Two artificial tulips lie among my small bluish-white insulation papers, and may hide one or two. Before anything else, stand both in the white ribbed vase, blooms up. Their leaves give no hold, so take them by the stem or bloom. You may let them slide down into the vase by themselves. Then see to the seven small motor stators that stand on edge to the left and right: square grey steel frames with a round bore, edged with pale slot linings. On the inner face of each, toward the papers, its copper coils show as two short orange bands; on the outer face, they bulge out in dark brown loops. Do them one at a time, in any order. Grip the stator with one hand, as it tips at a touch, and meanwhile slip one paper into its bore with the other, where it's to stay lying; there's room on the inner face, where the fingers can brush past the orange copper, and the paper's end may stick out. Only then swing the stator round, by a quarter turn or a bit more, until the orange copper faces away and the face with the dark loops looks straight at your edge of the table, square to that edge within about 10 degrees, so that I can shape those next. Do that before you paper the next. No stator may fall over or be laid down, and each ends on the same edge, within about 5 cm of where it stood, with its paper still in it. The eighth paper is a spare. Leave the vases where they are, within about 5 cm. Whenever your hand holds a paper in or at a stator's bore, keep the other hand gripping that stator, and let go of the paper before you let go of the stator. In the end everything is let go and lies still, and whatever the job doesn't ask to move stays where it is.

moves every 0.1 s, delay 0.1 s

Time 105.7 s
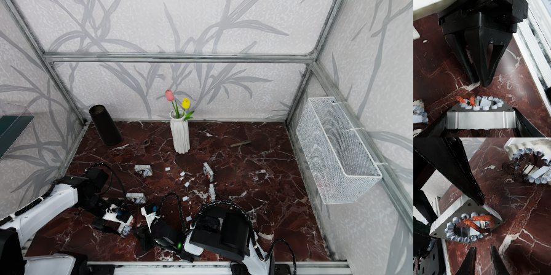C550 R432708310412538530548563561019 L425698314552584483467502406067

R505484498502500504500
R503485498502500504500
R503486499501500504500
R503486499501501504500
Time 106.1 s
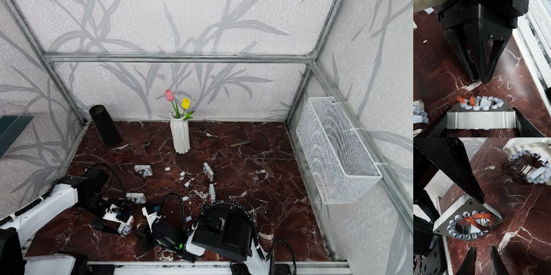C550 R432707309412537530547563561019 L425698314552584483467502406067

R503486499501500504500
R502487499501500503500
R501491500
R501497500
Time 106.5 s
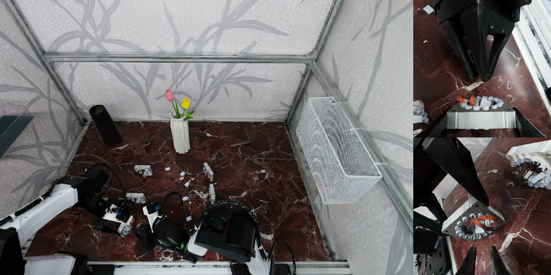C550 R433704309411535530546564562019 L425698314552584483467502406067

hold
R501503500
R500502500
hold
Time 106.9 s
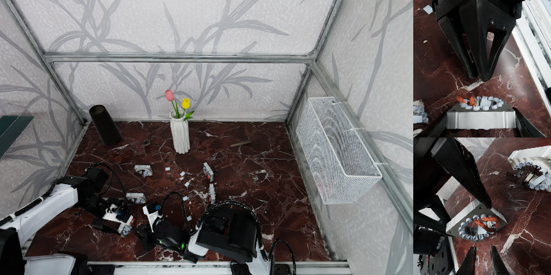C550 R433703309411534530545564562019 L425698314552584483467502406067

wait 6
R515498500502498498505
R529495500504495495505
R540492498505492494500
R542490502508488492500 L500500500500493500490
R542495503509484489500 L500500500500485500490
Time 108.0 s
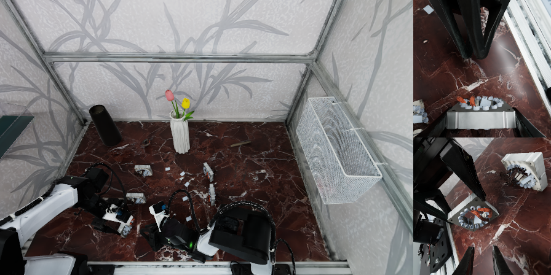C550 R443700310411536528545560567023 L425698314552584483467502406067

R534503501508484488500 L500501500500484500490
R536508498508482486500 L500503499499481500490
R539512495508480484500 L500504501498478500490
R536514492506481485500 L500505502498480500490
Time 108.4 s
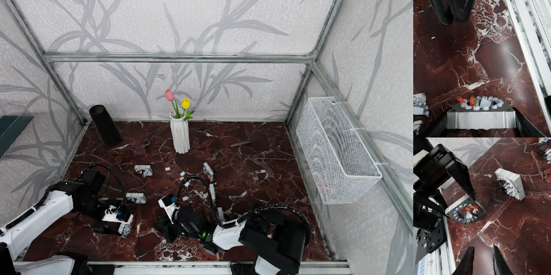C550 R453696314411540523542550576023 L425697313554584491480503402067

R539511494506481485500 L500503504499478499490
R542513492506479483500 L500504505499476499490
R538514491504481485500 L500504505500479500490
R539511492504480485500 L500503506500478500490
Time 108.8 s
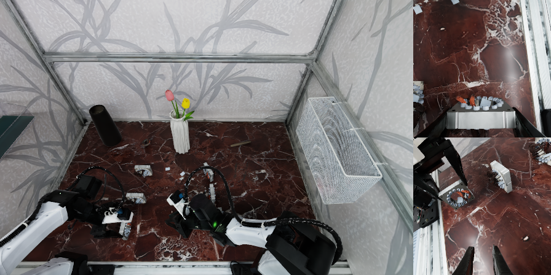C550 R467696317415550517537536586023 L425697312555583501502500400067

R539510492505478484500 L500504509501476500490
R533506491504479487500 L499505509501479501490
R536502493505479488500 L497505510502478502490
R540503490504478487500 L496504513502476503490
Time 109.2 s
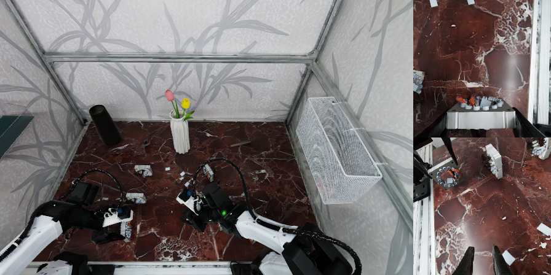C550 R478697319420560510529524593023 L426697310556583509520497402067

R535503489502480488500 L496505513503478503490
R537501489502479488500 L495504515504476503490
R540500487502478487500 L495504517504474503490
R535501487501480489500 L495503518505476504490
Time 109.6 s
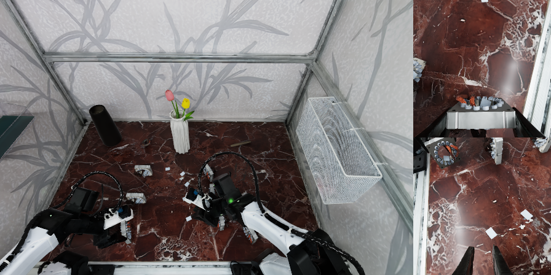C550 R488696321427568505520513597024 L426697309553583516535495406067

R538502487501480489500 L495502520506474503490
R541504485500478488500 L494500523507472503490
R535503485498481490500 L494500524507475503490
R534501487499482490500 L495498525508474502490
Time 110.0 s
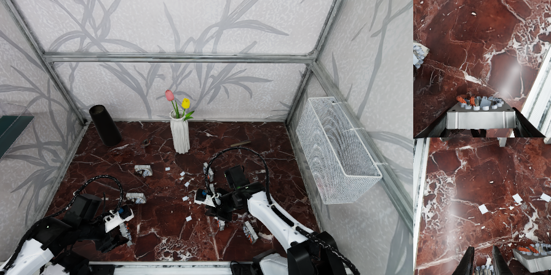C550 R502694324436577502505502600024 L426698307546585524553495415067

R532502485498483490500 L495497526509475502490
R531502487497485490500 L496496526510476501490
R528502488497487491500 L496495527511478501490
R518502485495490494500 L497494528511473501490
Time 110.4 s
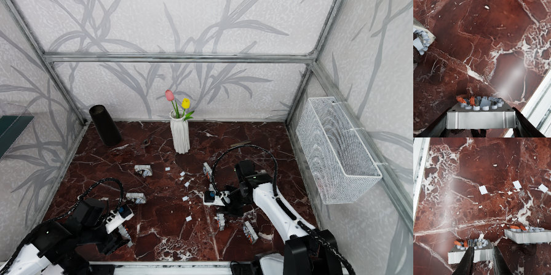C550 R511694325444583499491495600024 L425699307540587529566495425067

R510503483493493496500 L498494528511469501490
R505503484491496498500 L498492528512465500490
R503502486491498499500 L497491531513461500490
R502502487491500500500 L496490532513459499490
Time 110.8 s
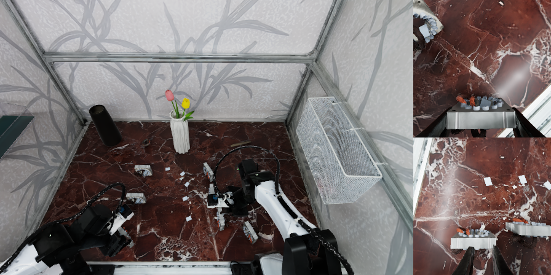C550 R513694324446584497485494599024 L426700306532589533577496436067

R502501488491500500500 L497488533514458499490
R501501489492501500500 L498484533516457498490
R500500491494500500500 L500481533517457497490
R499499494496500501500 L499481532517457497490
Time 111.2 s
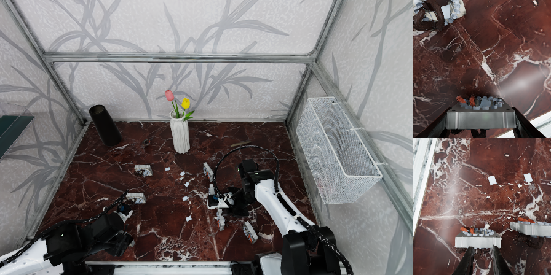C550 R514695322447585492485499599024 L425702306514591539593502464067

R499499496497500501500 L498480531517458497490
R498499498 L498481529517468497490
L498481528518477497490
L497482526517485497490
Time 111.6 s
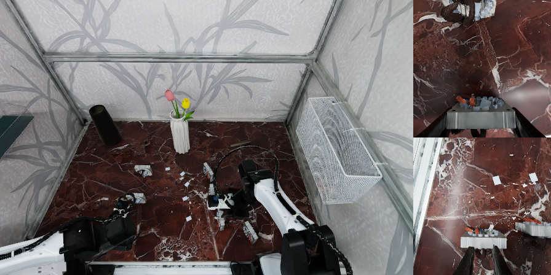C550 R514694321447584490485502599024 L425702308501591541599503491067

L498483524517490498490
L499483524516492499490
L499483524516494500490
L500484522515495500490
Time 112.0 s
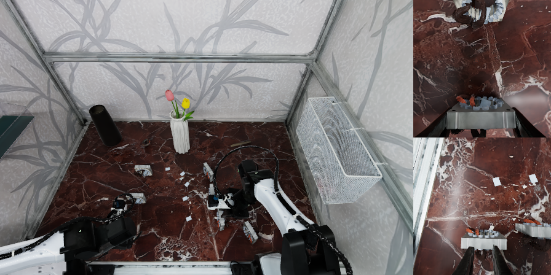C550 R513694321447584490485502599024 L425701309500590543600502496067

L500486520513496500490
L498489516511497501490
L497492512509498502490
L496499509506498502490
